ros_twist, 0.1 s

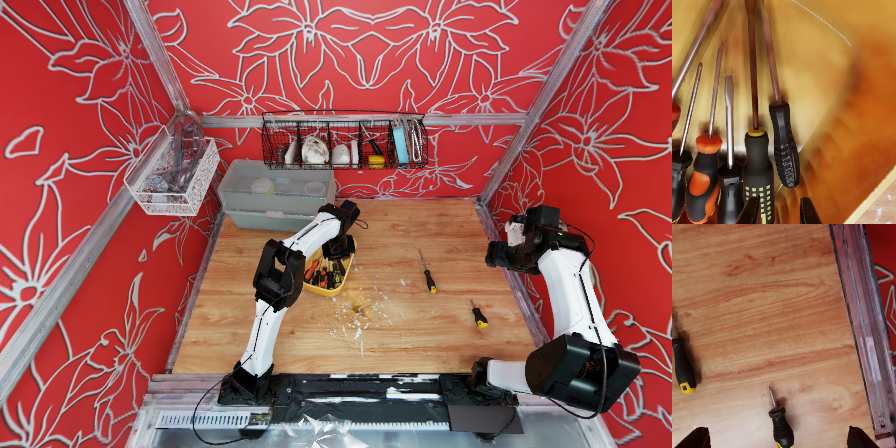R 292 -394 214, 41 -11 -91, -24 -97 1, 70. L 391 73 76, 6 -5 -100, 16 -99 6, 20. Camera -124 78 890, 64 1 -77, 0 -100 -1

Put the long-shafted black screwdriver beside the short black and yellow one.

right_twist: {linear: {x: 0.000, y: 0.000, z: 0.000}, angular: {x: 0.00, y: 0.00, z: 0.00}}
right_gripper: {position: 0.070}
left_twist: {linear: {x: 0.007, y: 0.017, z: -0.015}, angular: {x: 0.02, y: -0.01, z: 0.02}}
left_gripper: {position: 0.020}
